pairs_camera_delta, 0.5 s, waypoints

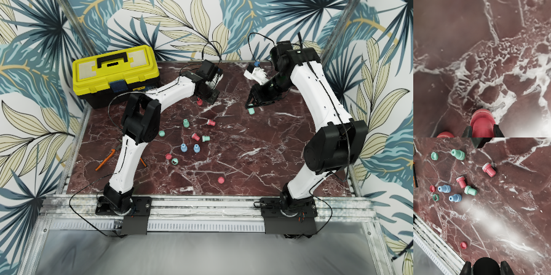R 155 -113 788, -49 37 79, 78 -20 59, 24. L 20 -184 1025, 27 4 96, 82 51 -26, 16. Camera 879, -2 -46 -89

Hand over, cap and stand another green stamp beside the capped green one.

R: position x=+0 y=+0 z=+0 rotation rx=-0.1 ry=+0.0 rz=+0.0 grip=-24 | L: position x=-5 y=+3 z=-1 rotation rx=-0.6 ry=+0.5 rz=+0.3 grip=+15
